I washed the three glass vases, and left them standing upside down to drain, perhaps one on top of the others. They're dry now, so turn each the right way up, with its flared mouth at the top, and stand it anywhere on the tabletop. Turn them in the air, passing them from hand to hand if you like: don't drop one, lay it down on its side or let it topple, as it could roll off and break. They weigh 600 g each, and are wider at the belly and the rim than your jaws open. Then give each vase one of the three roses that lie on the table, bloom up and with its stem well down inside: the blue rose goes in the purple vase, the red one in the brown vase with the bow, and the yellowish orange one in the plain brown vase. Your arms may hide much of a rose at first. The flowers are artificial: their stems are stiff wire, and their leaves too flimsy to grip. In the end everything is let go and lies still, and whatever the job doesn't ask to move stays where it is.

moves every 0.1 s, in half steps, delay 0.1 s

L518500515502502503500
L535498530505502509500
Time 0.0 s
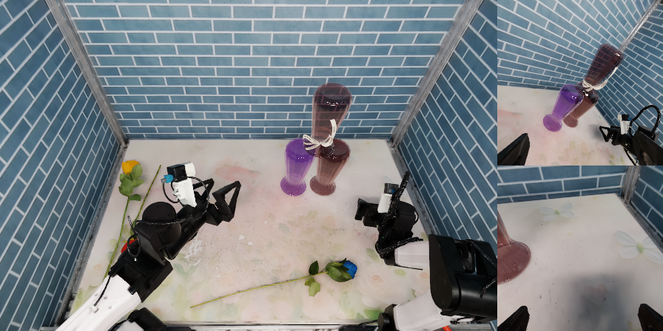C550 R606699377519538590598498480093 L486637350558500581571452448093

L554492547512504512500
L566476556519504512500
L568450555529506508500
L567428553536506506500
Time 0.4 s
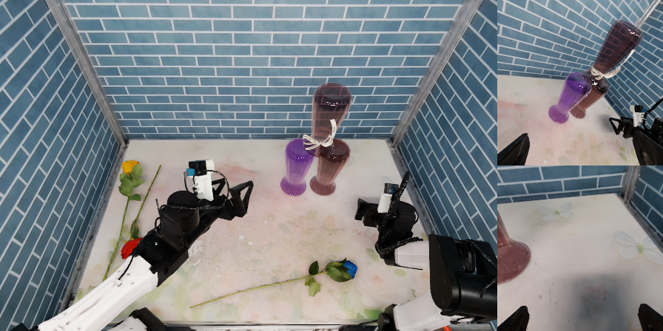C550 R606699377519538590598498480093 L495646358560511580575457450093

L568422555538504505500
L569430556536504506500
L552438539531504505500
L550442540531504505500
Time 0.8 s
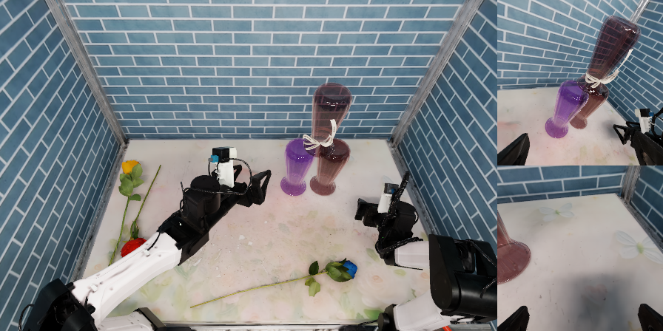C550 R606699377519538590598498480093 L507645368562508578576467443093

L556442543531504505500
L571444555534504505500
L555450541528504504500
L554452540528504504500
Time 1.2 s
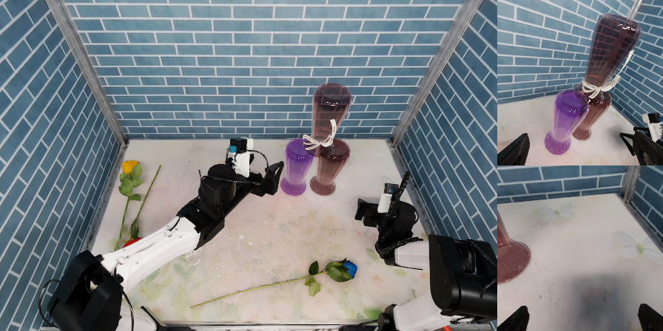C550 R606699377519538590598498480093 L515645376563506577576476440093

L558448542531504505500
L572448553534504505500
L557456540528504504500
L554460540526504505500
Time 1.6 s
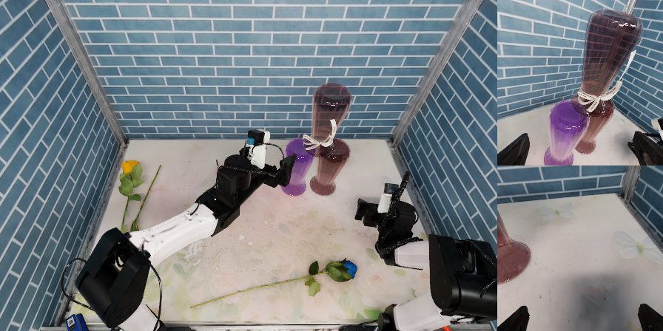C550 R606699377519538590598498480093 L524645384564504576576485437093

L559456544528504504500
L569454549531506505500
L558462538528504504500
L550468528525504503500
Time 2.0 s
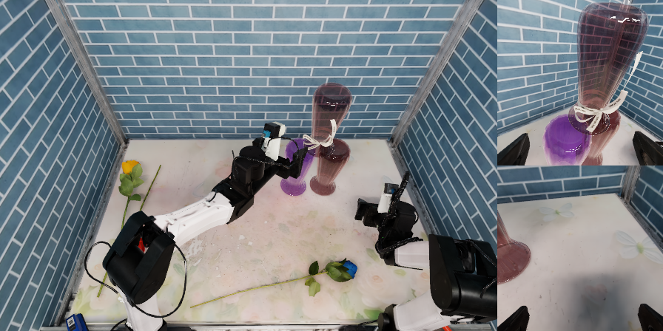C550 R606699377519538590598498480093 L532644390565501576576492435093

L545462524524504502500
L543456525523504500500
L538460521523504500500
L533464515521504499500
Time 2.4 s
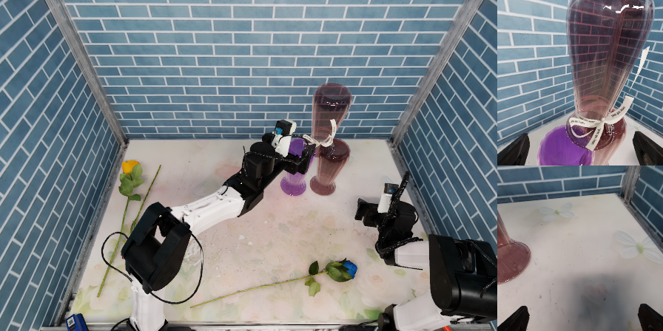C550 R606699377519538590598498480093 L538645395566500575575498434093

L528466511518504499500
L527464510518506499500
L526462508517506497500
L527462507517506497500
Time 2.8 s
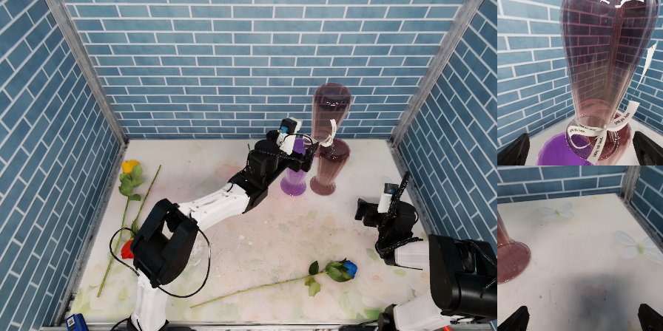C550 R606699377519538590598498480093 L540645398566498575575502434093

L527466507515506498500
L525466503515506498500
L521468499512506497500
L517468497512506497500
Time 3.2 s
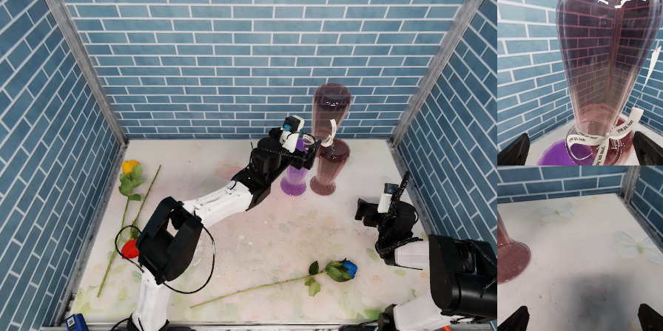C550 R606699377519538590598498480093 L542645400566497575575504434093

L516468495511506495500
L516468495511506495500
L516468495511506495500
L513472494510506497500
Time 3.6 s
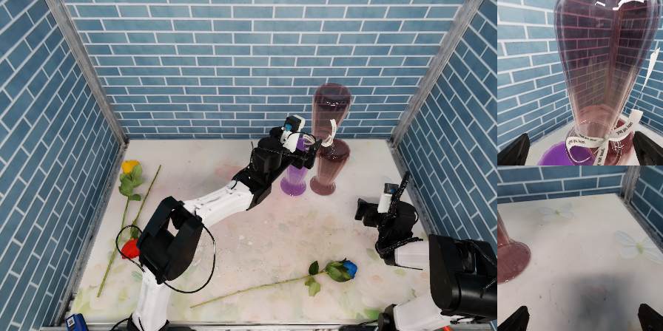C550 R606699377519538590598498480093 L543644400567496575575505434093

L509480495508504498500
L503490498
hold
hold
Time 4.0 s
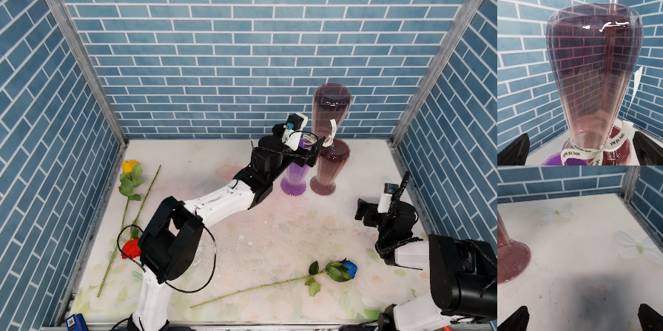C550 R606699377519538590598498480093 L544641399568492573573507432093

hold
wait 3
L514508508501500497500
L528516516
L542522524504502495500
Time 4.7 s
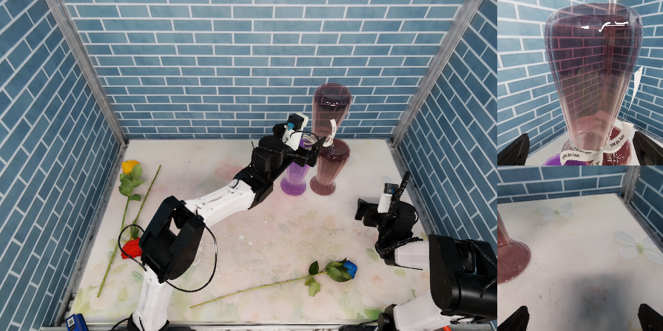C550 R606699377519538590598498480093 L546641400568491572573507432093

L547526528504502495500
L542516531504500495500
L533504531506500494500
L527494528506500494500
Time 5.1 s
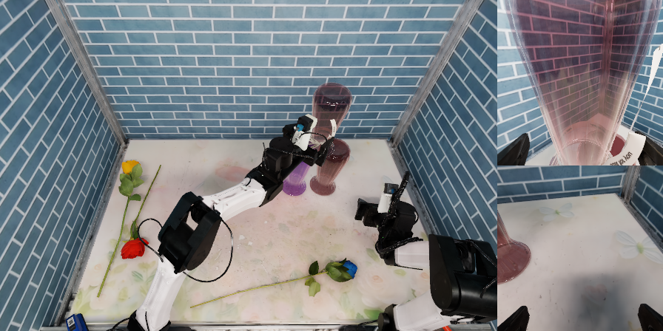C550 R606699377519538590598498480093 L553646405569489571572507431093

L524494528506498494500
L521498523
L518504522
L511508514
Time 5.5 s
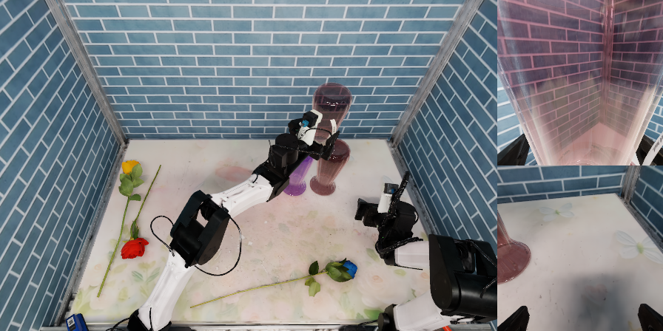C550 R606699377519538590598498480093 L558644409569483571572507431093

L505510509
L500516504
L500518504495498503500
L502518503495498503500
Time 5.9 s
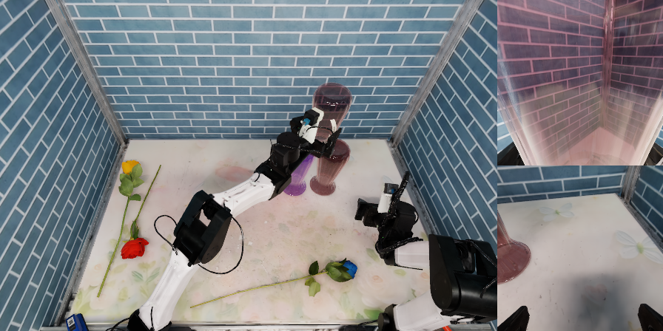C550 R606699377519538590598498480093 L558643410569481570572507431093

L500518504495498503500
L500518504495498503500
L500514504
L499510503497498502467
L499506503498500501467
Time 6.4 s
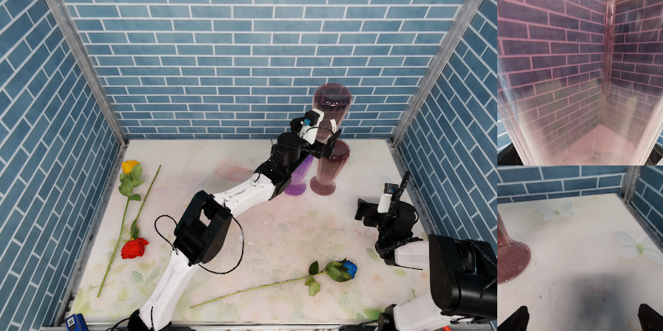C550 R606699377519538590598498480093 L559644410569484571572507431081

L498504501498500501480
L499504503498500501480
L499502503498500501480
L498482501
L498462501
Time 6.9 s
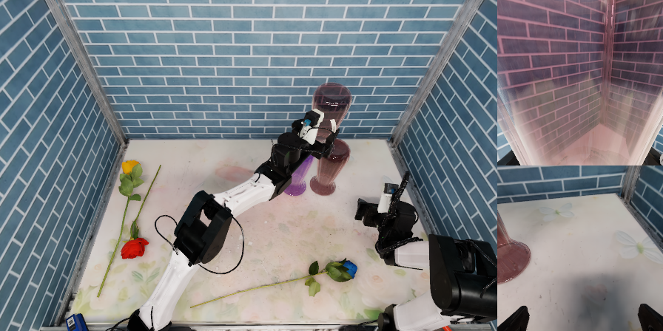C550 R606699377519538590598498480093 L559644410569484571572507431081

L498440501
L497422499
L495402496506500494490
L491382494508500490490
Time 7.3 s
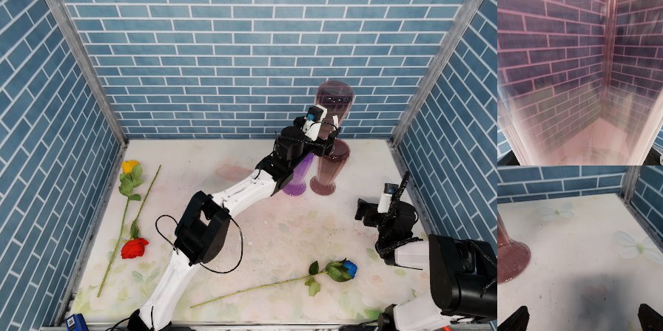C550 R606699377519538590598498480093 L560644412569493572572507431081

L477374488513498499490
L459366483517496509490
L446370477520496518490
L439374469522496522490
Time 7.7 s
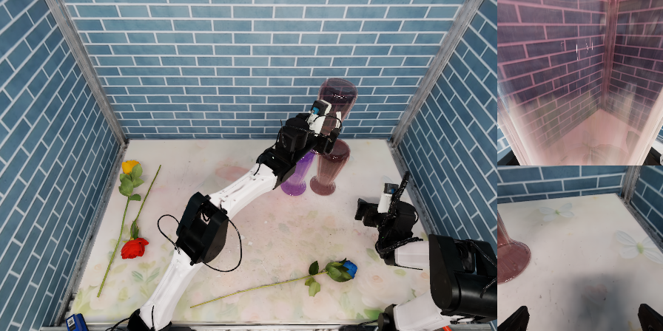C550 R606699377519538590598498480093 L560643412570503572571511431081

L441374472523496514490
L442378477522496510490
L445380479525496506490
L454364479527496495490
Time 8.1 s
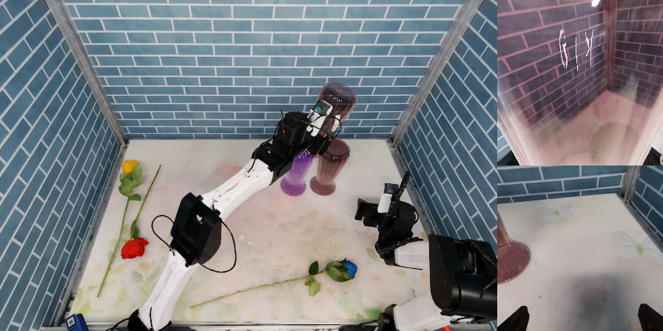C550 R606699377519538590598498480093 L556645410568516572568521430081

L459360478525498487490
L463358481526498482490
L464358482525498480490
L464358482526498477490
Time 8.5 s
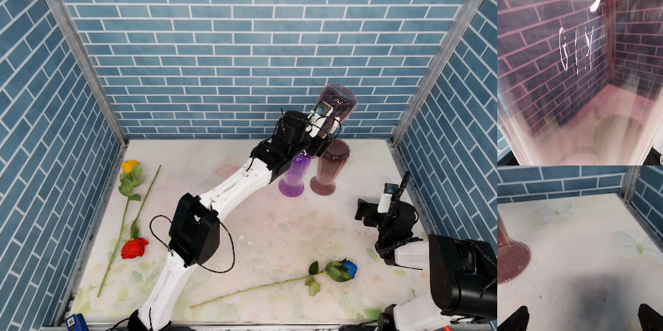C550 R606699377519538590598498480093 L555646410568519571567525430081

L464356482526498477490
L466358483526498477490
L466364486526496482490
L470372481527498486490
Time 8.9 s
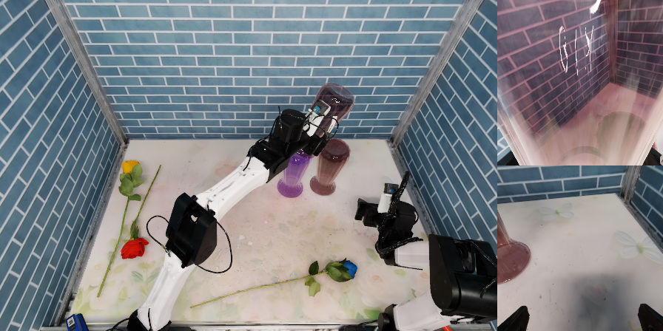C550 R606699377519538590598498480093 L552643410566520572568526431081

L475388478525500492490
L482410478521500496490
L486432481519500500490
L489446486516500500490
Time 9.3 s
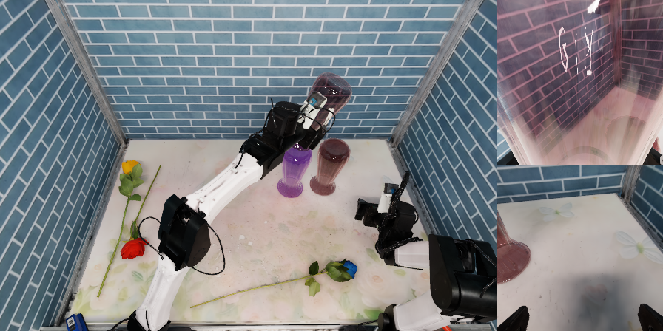C550 R606699377519538590598498480093 L548636408565518574568530433081

L494448490515500498490
L498444492516502492490
L499432491516502488490
L502426492518502484490
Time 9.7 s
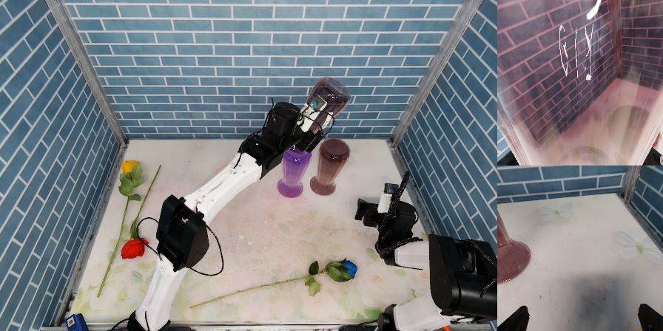C550 R606699377519538590598498480093 L547639408564523573566533432081

L502424492518502484490
L504424491520502483490
L504424491518502484490
L504426491518502484490
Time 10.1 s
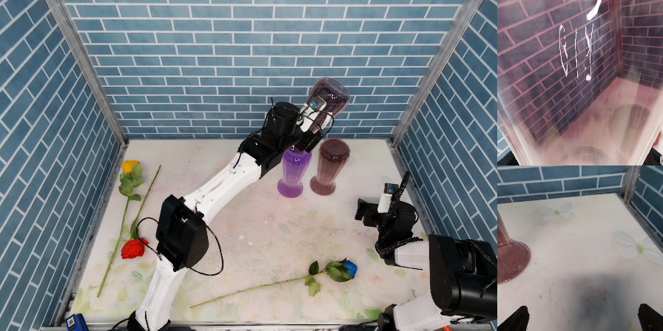C550 R606699377519538590598498480093 L546638408564523574566533433081

L506436494517502485490
L506450499515502486490
L505466501511500491490
L505482501506500494490
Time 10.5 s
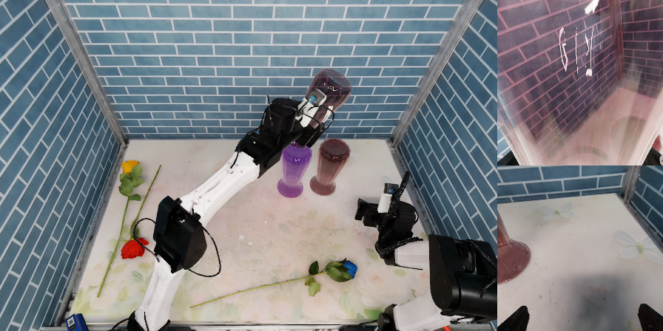C550 R606699377519538590598498480093 L546630407565514575568534435081

L504492500
L502496503
L501496502
L501496502
L501496502
L501496502
L501496502
L501496502
L501496502
L501496502
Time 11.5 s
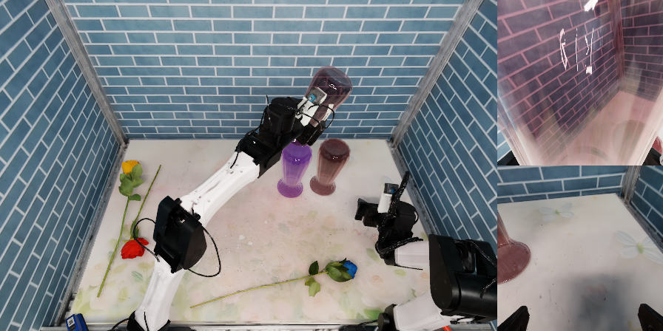C550 R606699377519538590598498480093 L546629407565513575568534435081

hold
hold
hold
L503504501
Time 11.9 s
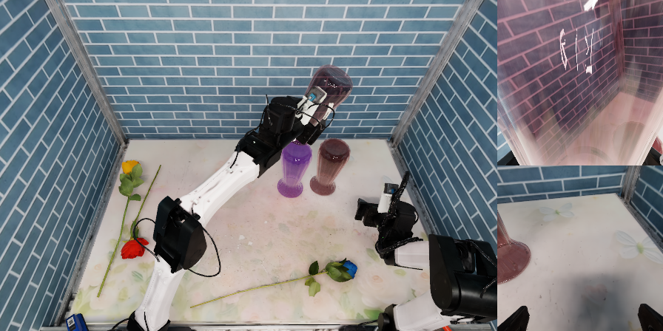C550 R606699377519538590598498480093 L546629407565513575568534435081

L503502501
L493508500500500507490
L485514498499498514490
L466524490499496529490
L450534483497492542490
L433544475494490553490
L420552469491490559490
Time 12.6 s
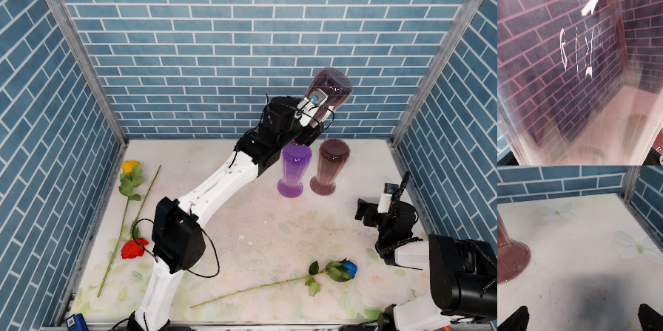C550 R606699377519538590598498480093 L543629406562518576564544437081

L414564470489488563490
L409576473488488566490
L406590475486488569490
L404598476485486572490
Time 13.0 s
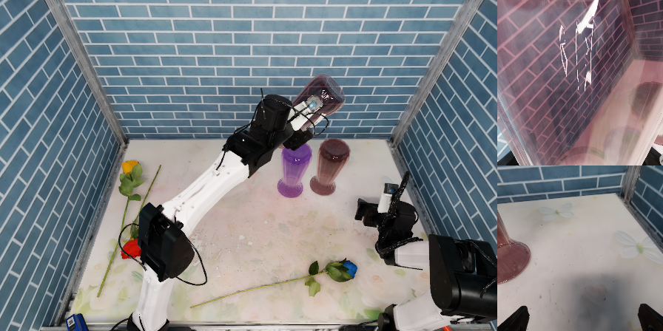C550 R606699377519538590598498480093 L533630401553531579554560441081

L401600476483486573490
L399598472482486571490
L398592471482488571490
L395588470482488571490
